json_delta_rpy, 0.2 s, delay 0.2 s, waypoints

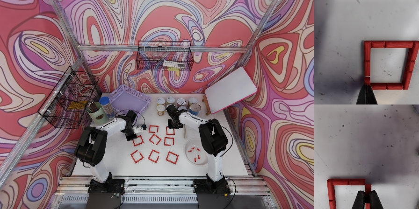R 384 -114 31, 26 0 -97, 4 -100 1, 6. L 297 186 28, 5 -10 -99, -91 -41 -1, 0. Camera -101 17 896, 63 0 -78, 0 -100 1

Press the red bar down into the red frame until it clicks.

{"right": {"position": {"x": -0.2, "y": 0.1, "z": -0.8}, "rotation": {"roll": -0.3, "pitch": 0.5, "yaw": -0.4}, "grip": 0.00}, "left": {"position": {"x": -13.5, "y": 5.1, "z": -24.1}, "rotation": {"roll": 1.5, "pitch": 3.6, "yaw": -0.1}}}
